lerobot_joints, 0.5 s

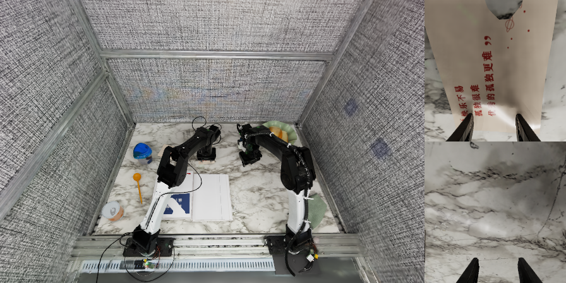R joints 21 121 99 -68 0 -1, 378 -162 61, 0 0 -100, 35 -94 0, 41. L joints -30 142 123 -67 -3 -30, 433 64 15, 9 2 -100, 0 -100 -2, 45. Camera -141 52 868, 64 -2 -77, -2 -100 2
{"right_j1.pos": 20.9, "right_j2.pos": 121.0, "right_j3.pos": 99.1, "right_j4.pos": -68.0, "right_j5.pos": -0.2, "right_j6.pos": -0.6, "right_grip.pos": 44, "left_j1.pos": -29.6, "left_j2.pos": 142.1, "left_j3.pos": 123.1, "left_j4.pos": -67.4, "left_j5.pos": -3.3, "left_j6.pos": -29.9, "left_grip.pos": 49}

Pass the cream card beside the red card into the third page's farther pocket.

{"right_j1.pos": 20.9, "right_j2.pos": 121.0, "right_j3.pos": 99.1, "right_j4.pos": -68.0, "right_j5.pos": -0.2, "right_j6.pos": -0.6, "right_grip.pos": 45, "left_j1.pos": -37.4, "left_j2.pos": 146.1, "left_j3.pos": 128.2, "left_j4.pos": -71.1, "left_j5.pos": -1.9, "left_j6.pos": -34.0, "left_grip.pos": 49}
